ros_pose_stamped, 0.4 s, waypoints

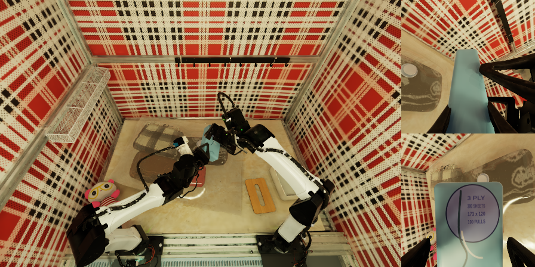R 358 -22 293, 50 44 -75, -18 -79 -58, 91. L 321 29 287, 89 -43 -18, -12 -59 80, 38. Camera -107 53 912, 63 -2 -78, -1 -100 1
right_pose: {position: {x: 0.3584, y: -0.0223, z: 0.2934}, orientation: {x: -0.921, y: 0.163, z: -0.221, w: 0.276}}
right_gripper: {position: 0.0908}
left_pose: {position: {x: 0.3215, y: 0.0287, z: 0.2866}, orientation: {x: 0.744, y: 0.189, z: 0.491, w: 0.413}}
left_gripper: {position: 0.0381}

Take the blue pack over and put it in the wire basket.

right_pose: {position: {x: 0.3577, y: -0.0245, z: 0.2912}, orientation: {x: -0.923, y: 0.166, z: -0.216, w: 0.271}}
right_gripper: {position: 0.0917}
left_pose: {position: {x: 0.3205, y: 0.0258, z: 0.2905}, orientation: {x: 0.740, y: 0.189, z: 0.485, w: 0.427}}
left_gripper: {position: 0.0275}
